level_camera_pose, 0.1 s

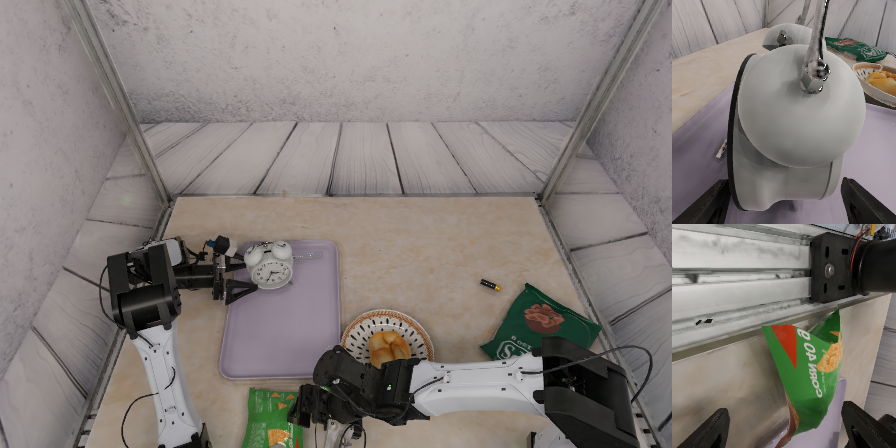R -44 809 225, -61 79 -2, -79 -61 2, 81. L -210 826 565, 94 26 22, 26 -15 -95, 80. Camera 879, 0 75 66, 100 0 0
R489702306439579498421439502081 L448707391594526522526485405080

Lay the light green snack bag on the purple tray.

R477704308433575500425433501082 L438699388591521537540486409080
